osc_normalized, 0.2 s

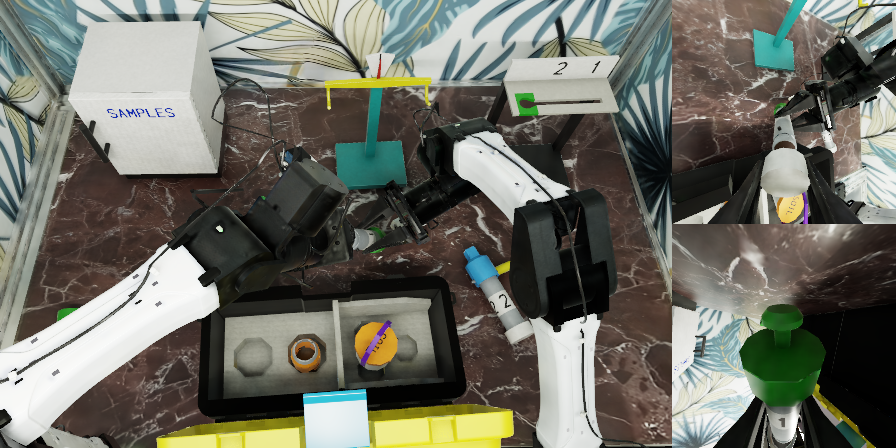R 342 -50 109, -39 84 -37, -86 -47 -18, 32. L 302 -4 205, 45 -40 -80, -1 -90 44, 43. Camera -3 -2 843, 45 0 -89, -1 -100 0

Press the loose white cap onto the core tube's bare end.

[0.000, 0.000, 0.000, 0.000, 0.000, 0.000, 0.67, 0.026, -0.032, -0.056, 0.026, 0.027, -0.010, 0.57]
